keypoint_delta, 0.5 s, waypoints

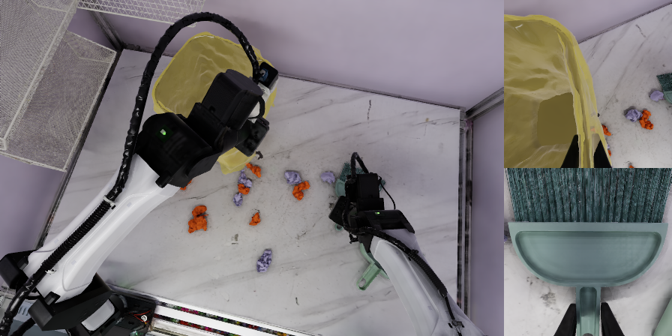R 253 748 73, 13 97 19, 87 -2 -49, 21. L 0 507 240, 35 77 54, 79 6 -60, 7. Camera 770, 0 97 26, 100 0 0

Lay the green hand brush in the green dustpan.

R501441495510497502492498512 L505487495494499507505499499
